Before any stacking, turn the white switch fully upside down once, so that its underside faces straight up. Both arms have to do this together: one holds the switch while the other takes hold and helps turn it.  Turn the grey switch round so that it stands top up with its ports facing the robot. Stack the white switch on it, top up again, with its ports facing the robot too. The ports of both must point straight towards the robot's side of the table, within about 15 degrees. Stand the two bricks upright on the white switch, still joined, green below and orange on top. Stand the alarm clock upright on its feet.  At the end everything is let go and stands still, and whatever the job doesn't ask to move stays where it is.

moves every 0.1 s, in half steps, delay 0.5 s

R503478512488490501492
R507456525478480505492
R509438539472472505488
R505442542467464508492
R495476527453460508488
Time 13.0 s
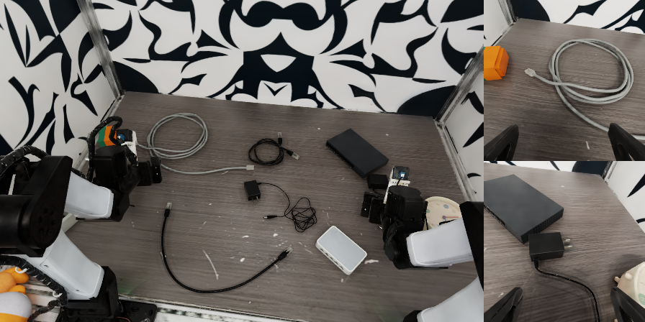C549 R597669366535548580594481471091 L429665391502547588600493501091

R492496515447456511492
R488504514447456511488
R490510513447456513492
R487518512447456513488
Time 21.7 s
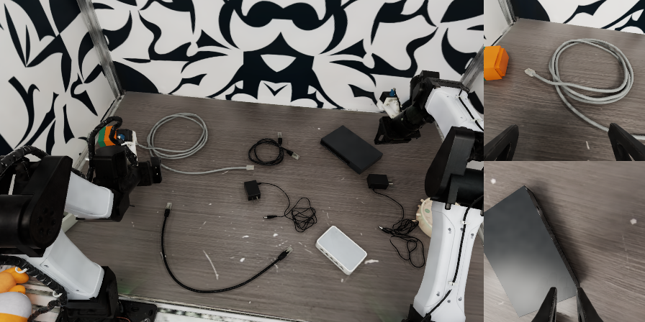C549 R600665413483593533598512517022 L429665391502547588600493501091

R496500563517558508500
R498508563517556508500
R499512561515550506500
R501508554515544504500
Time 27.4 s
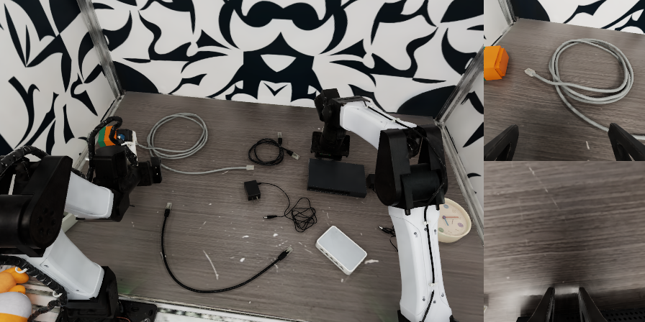C549 R563679406511596524598493483026 L429665391502547588600493501091

R512420484508498499500
R512438482
R512458480
R513476476
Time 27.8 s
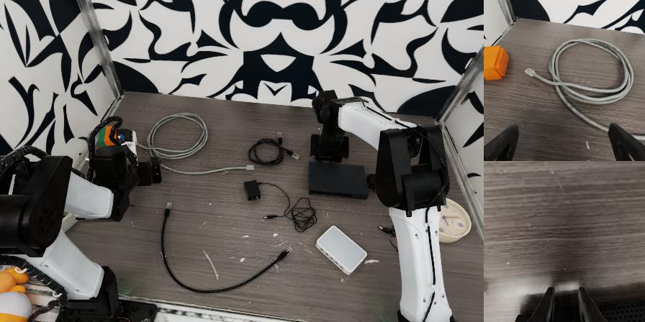C549 R562677403512597523599491486026 L429665391502547588600493501091

R513484476494498497500
R513486474494498497500
R513484476494498497500
R509484479
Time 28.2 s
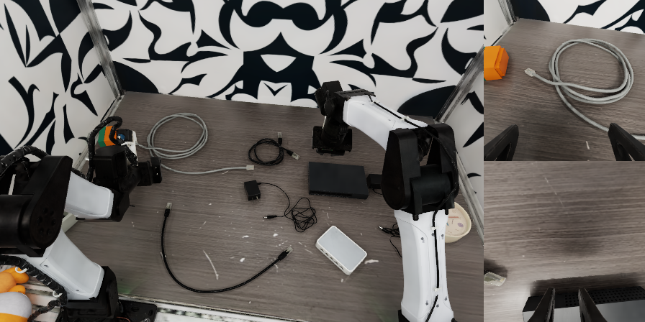C549 R562669405511595529599492485026 L429665391502547588600493501091

R506486485
R505494491
R503502496
R502506498
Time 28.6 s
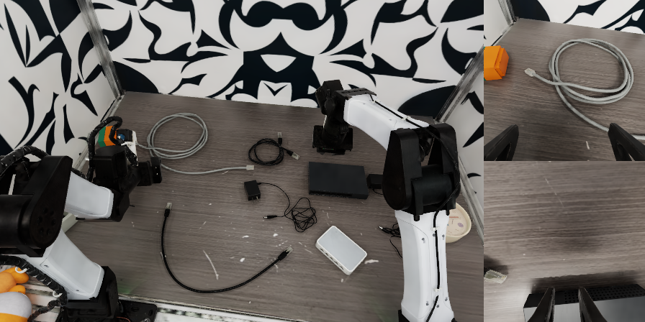C549 R562669404512595528599492486026 L429665391502547588600493501091

R500506500
R498504500
R498504500
R500504500
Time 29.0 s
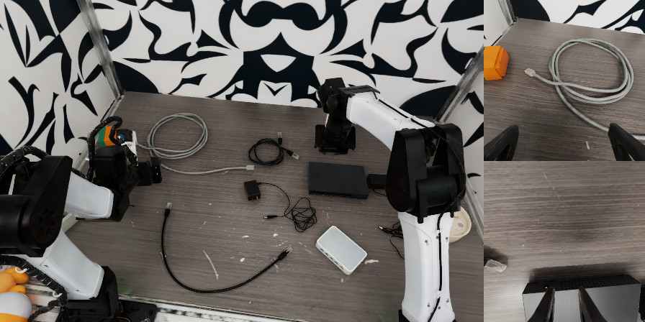C549 R563666402512595527599491487026 L429665391502547588600493501091

R500504502
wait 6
R501494474504492501512
R503488445508482503512
R504476421511474507506
R497456458517478508500
R493450473524474511509
R493464463522472511509
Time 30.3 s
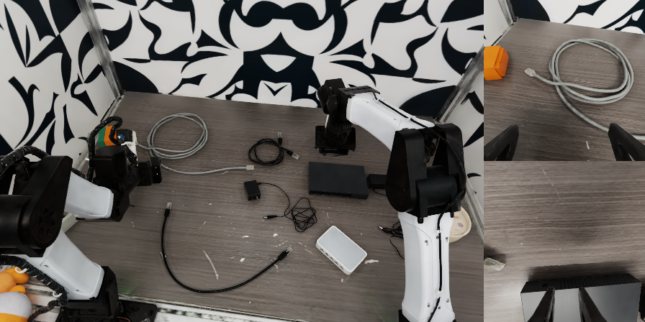C549 R563667401512596526599491487029 L429665391502547588600493501091

R498480432514468512505
R497478456513474510500
R493474463516472512509
R492476455518470512509
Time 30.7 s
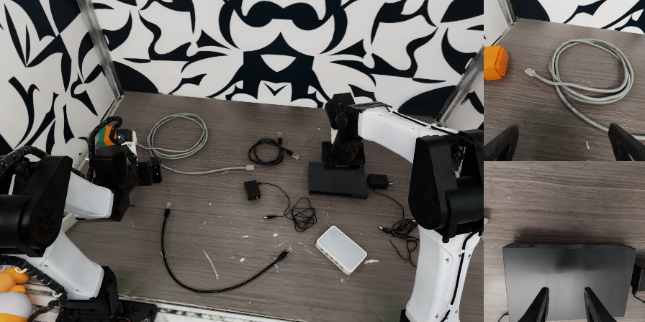C549 R565666388511595528599490496039 L429665391502547588600493501091

R495482428514466512505
R492480451513474510500
R491480457516472512509
R490486449516470512509
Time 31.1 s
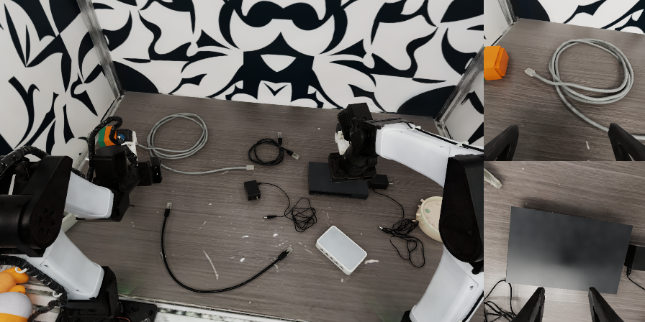C549 R566663378504594533599493508048 L429665391502547588600493501091

R495490426512466513505
R492486449511472511500
R488486451513470510509
R488496439511466511509
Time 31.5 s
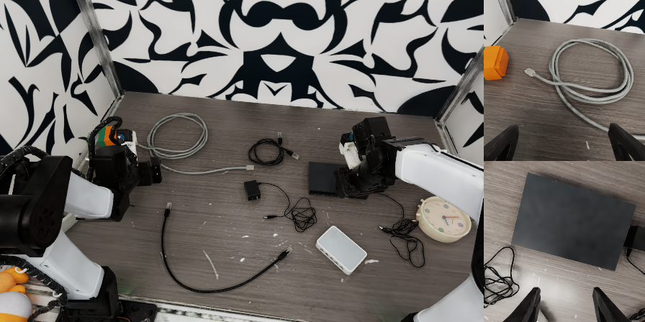C549 R567660367497592538598495520057 L429665391502547588600493501091

R492500418510464513505
R489494443509470511500
R486496439507468511509
R485506427505466511509
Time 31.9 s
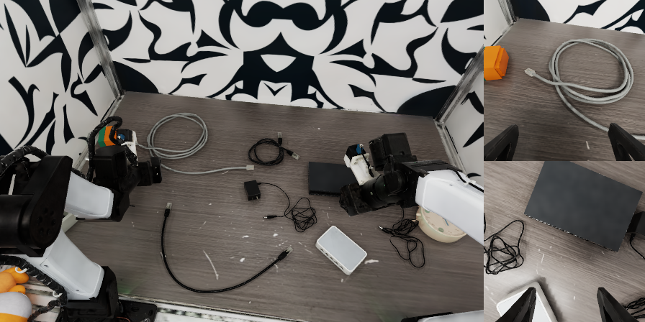C549 R568659356490590542595496531065 L429665391502547588600493501091

R489510413503464512505
R485506429503468512500
R482506440501470512509
R483512442499472512509
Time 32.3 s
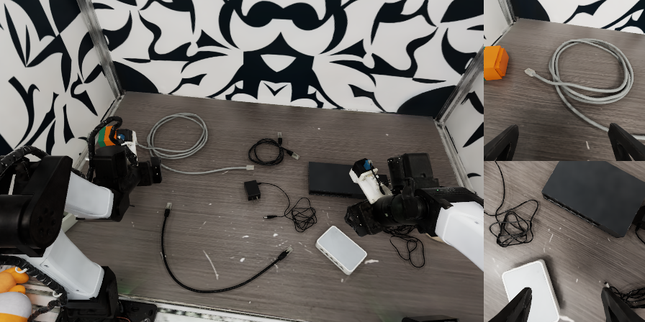C549 R569657347482587546591496542074 L429665391502547588600493501091

R483512444498474512505
R482510450499476510500
R479508458497478510500
R479508462497480510500
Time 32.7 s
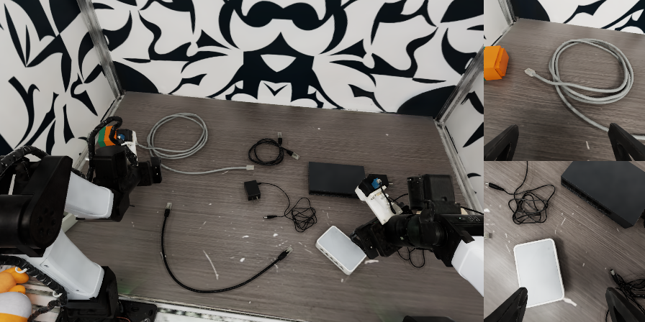C549 R570657336475584548585495552083 L429665391502547588600493501091

R482508466498482512500
R484508468498484512500
R482508468498486512500
R480506470498484512500
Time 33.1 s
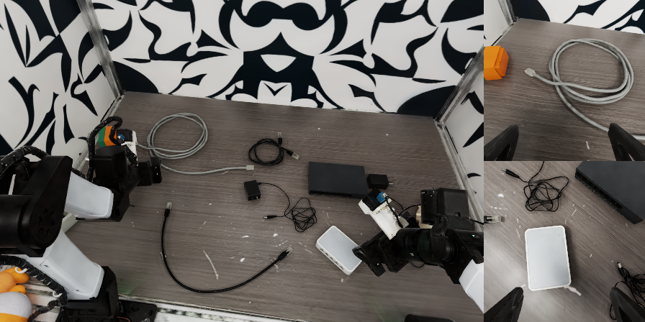C549 R571657330471583548580494559090 L429665391502547588600493501091

R479506476498486512500
R480504482497490510500
R480504486497492510500
R480502488497494510500
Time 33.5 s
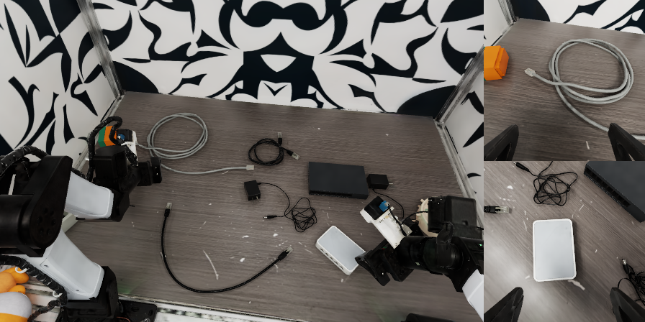C549 R571658326468582547578494563090 L429665391502547588600493501091

R483504490497494510500
R483504490497494510500
R485502492497494510500
R487500496499496508500
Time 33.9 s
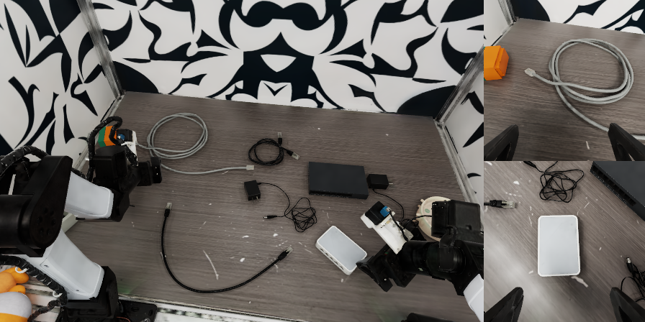C549 R571658324467582547576494565090 L429665391502547588600493501091

R494500499
hold
hold
hold
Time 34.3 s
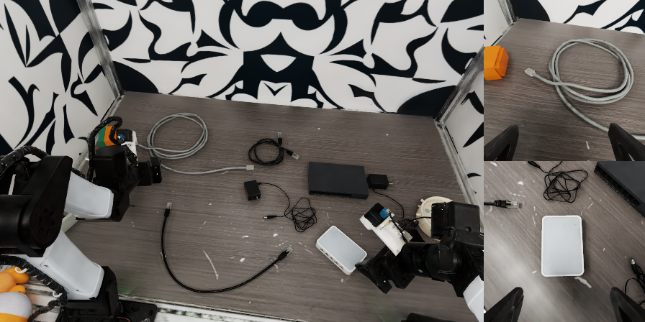C549 R570659323464581546575496566090 L429665391502547588600493501091

hold
hold
hold
hold
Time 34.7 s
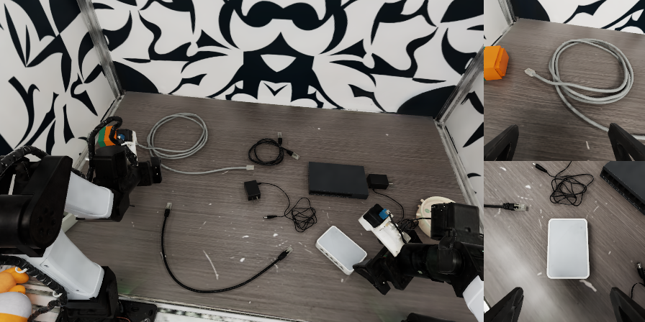C549 R568658323461580545574498568090 L429665391502547588600493501091

R495524509
R490548517
R489562526
R490554535504504498500
R499530540509506495500
R501520544513508494500
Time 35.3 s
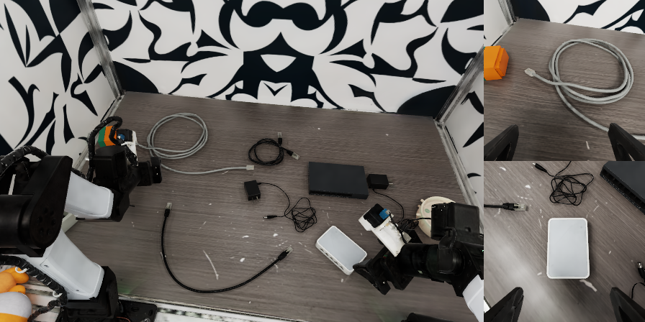C549 R568659323461580545574499567090 L429665391502547588600493501091

R503516542513508494500
R500518536511506493500
R502510532509506493500
R504506530509506495500
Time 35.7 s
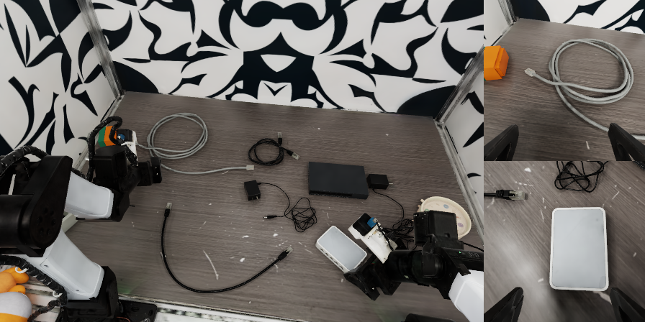C549 R565670323458582539572504569090 L429665391502547588600493501091

R505506528509506495500
R503510524507506495500
R501512524507506495500
R499510524507506495500
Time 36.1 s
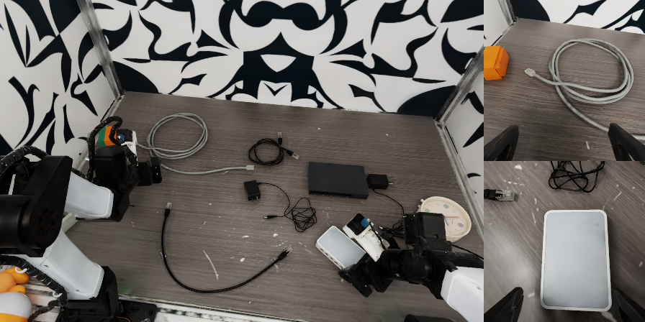C549 R564674326458581540572503569090 L429665391502547588600493501091

R503504524507506493500
R505498522507506493500
R506496519507506495500
R508496515505506495500
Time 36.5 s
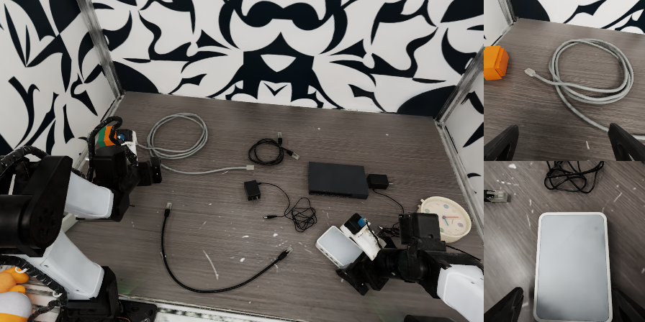C549 R564676327458581541573502569090 L429665391502547588600493501091

R508496513505504495500
R508496513503504496500
R505498511503504496500
R503496510
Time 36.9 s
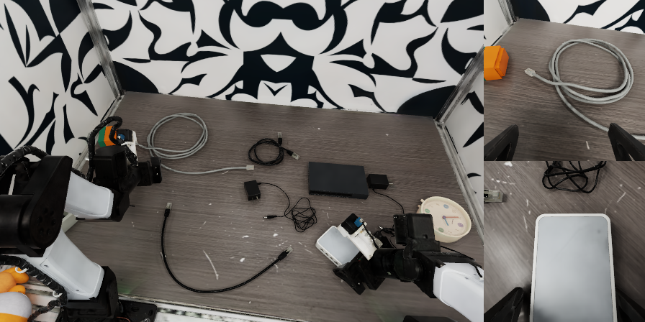C549 R563678328459581542573502568090 L429665391502547588600493501091

R501496508
R500498504
hold
hold
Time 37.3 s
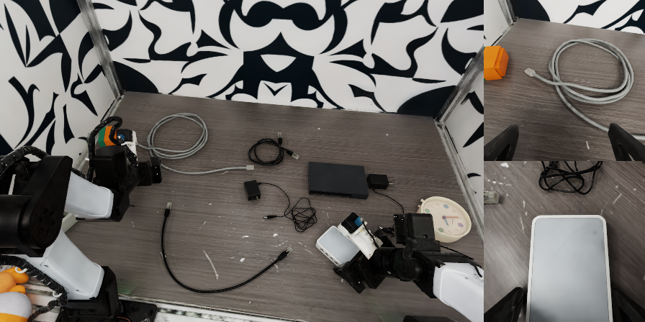C549 R564678329460581543574500568090 L429665391502547588600493501091

hold
hold
hold
R500498502500500500465
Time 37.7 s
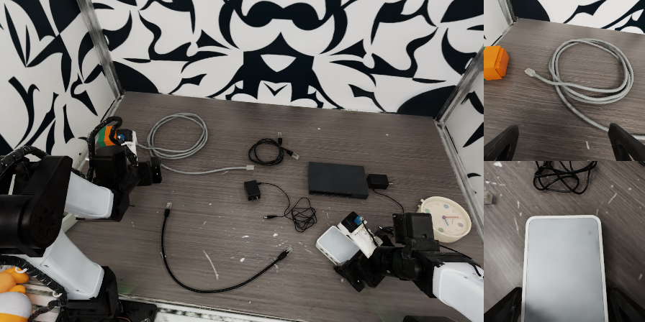C549 R564678330462581544575499567090 L429665391502547588600493501091

R500498502500500500465
R500498502500500500482
R500498502500500500487
R500498500500500500487
R500496502500500500487
R498470502
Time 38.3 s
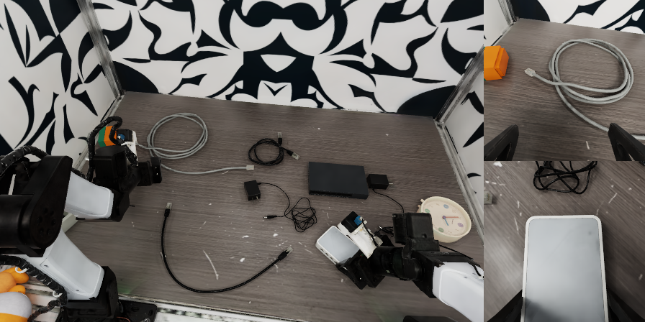C549 R564678330462581544574499567071 L429665391502547588600493501091

R499440504502500500490
R494416513512498497490
R492414513515498494490
R488426516519500488490
R489434524522502485490
R495452521519504488490
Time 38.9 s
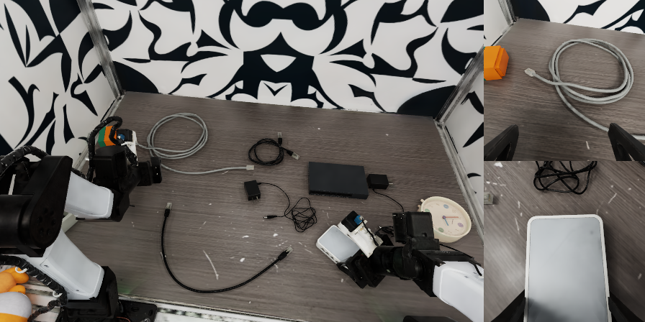C549 R564676330462581544574499567069 L429665391502547588600493501091

R498446534525506487490
R495436543532506484490
R495438541531504486490
R494424551539504487490
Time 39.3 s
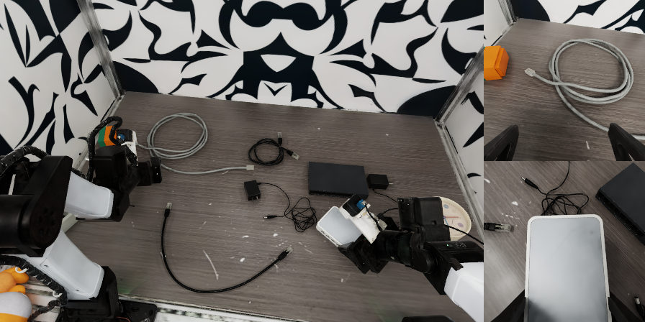C549 R561661334463577552572488569069 L429665391502547588600493501091

R493414561545506486490
R493420555541504489490
R491412560547504488490
R492404563551504486490
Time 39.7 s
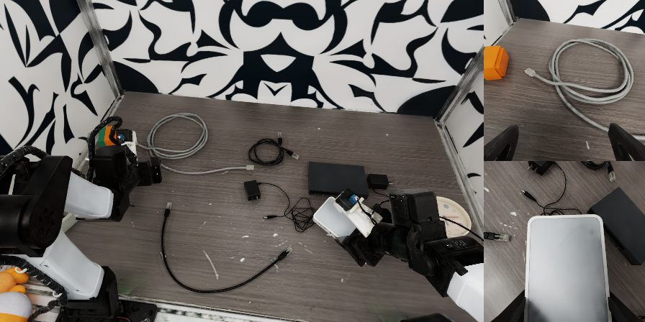C549 R559655337468574559569476568069 L429665391502547588600493501091

R491414556545502486490
R488400562551502486490 L526464501502508488500
R488392568554502483490 L553426504505514477500
R483378573560500482490 L577390507510522467500
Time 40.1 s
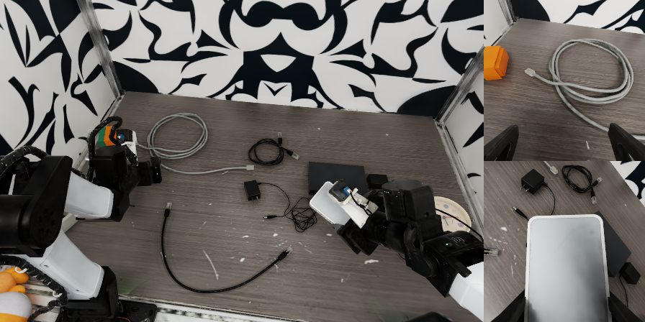C549 R557647342472567568567462564069 L429665391502547588600493501091

R483366575564500482490 L590374509511524462500
R483358575568500483490 L591390501505526459500
R481354573570500483490 L590406495499526458500
R481354571570500481490 L590406495497526458500
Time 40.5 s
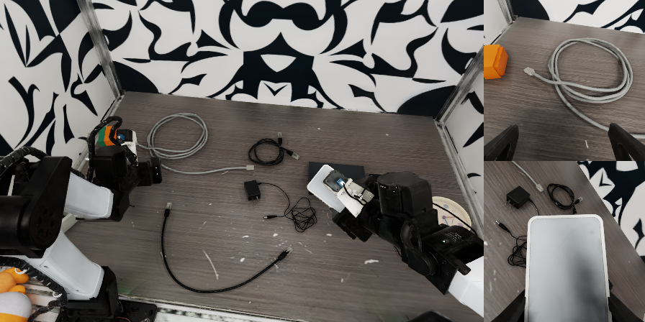C549 R554639348476558578562447558069 L430664391504547588600491500091

R480350569570500483490 L590398495499526458500
R480344567572500483490 L590388497503528457500
R482340563573500485490 L588384495503528457500
R481338559575498485490 L588382495505526459500
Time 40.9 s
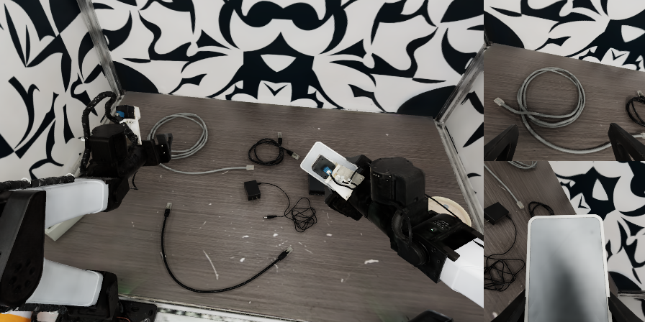C549 R550628357478543588553430548069 L443643394522535591596475487091

R481336555575498485490 L590376495505526459500
R482334553575498487490 L588376495507526459500
R484334548575498487490 L584378498507526459500
R483334544575496487490 L585384500505526459500
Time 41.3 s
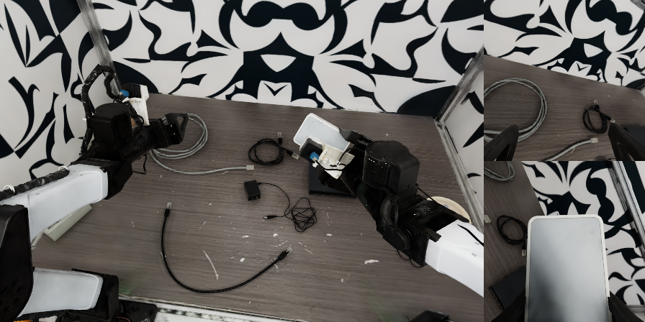C549 R546615367478524595542415531069 L457628395539527588587457475091

R487334542575496485490 L587384501507528459500
R487336538573496485490 L587374501509528459500
R486338532573496485490 L585366500513526456500
R487342528573496485490 L582362498513526456500
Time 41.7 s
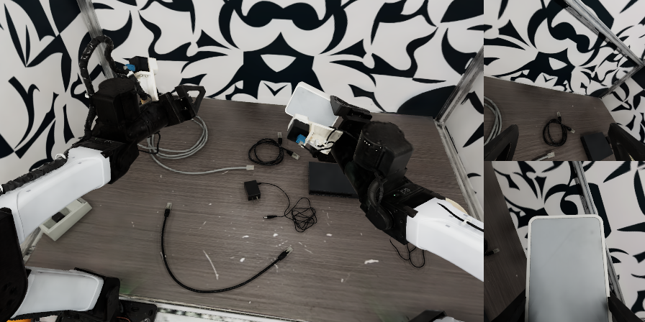C549 R541602377476502597532406510069 L471608395554514583573443462091

R487346526572496483490 L582362496513526456500
R489352526572496481490 L580364498513526456500
R489354522570496481490 L578364496513526458500
R488358520570496481490 L578364496513526458500
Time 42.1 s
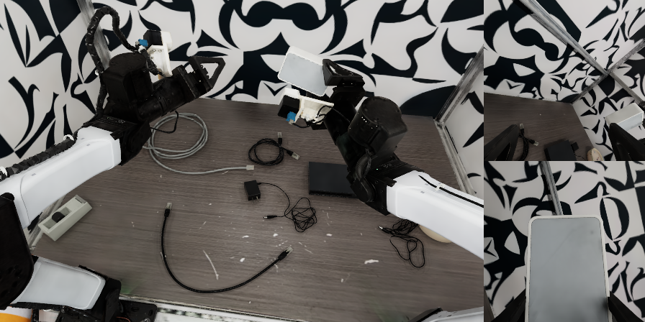C549 R536586387472480594523403487069 L485592397566501575555431453091

R488362518568496479490 L578364494513526458500
R496396500553498485490 L551404492510518469500
R504432485537500491490 L523444491505510479500
R509460475524500497490 L501476494503504490500
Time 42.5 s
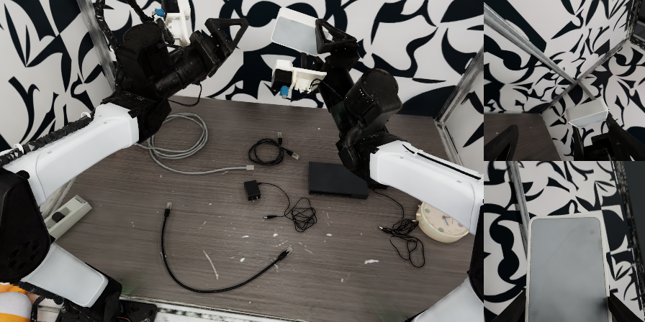C549 R532570397466460585515408462069 L499573398573483566533424444091

R513466478520502500490 L500484496503502494500
R516468482516504502490 L498486498
R516470484516504502490 L500488498
R517474488512504502490 L498490500
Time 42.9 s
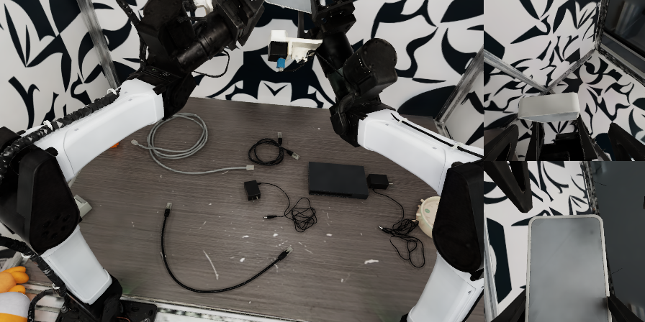C549 R528556403459444572509419442069 L512556398576467556513423437091

R513480492508504501490 L500492500
R507486495 L500494500
R504492498
R502496498
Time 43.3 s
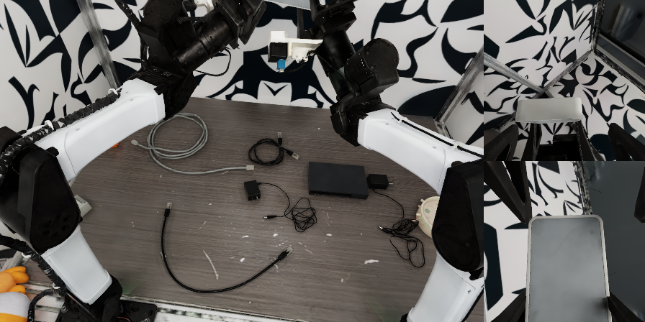C549 R527554401457441568509422438069 L512555397576465555510423437091

hold
hold
hold
L513500510
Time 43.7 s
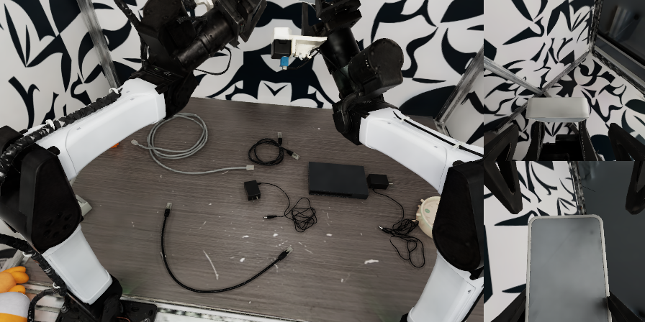C549 R529552400458438566508425435069 L512554397575463554509424436091

L524500517
L524502517
L526506515
L524504515
L522500515
L516506512
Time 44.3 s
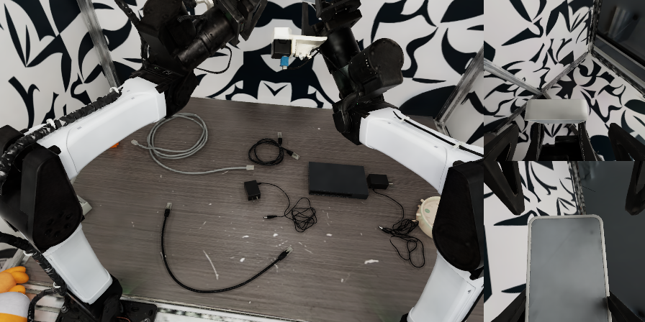C549 R529552400458438566508425435069 L512553398575462554509424435091

L514510512496496502500
L514510514497496504500
R502496498 L518506516497496504500
R502496498 L518506516495498505500
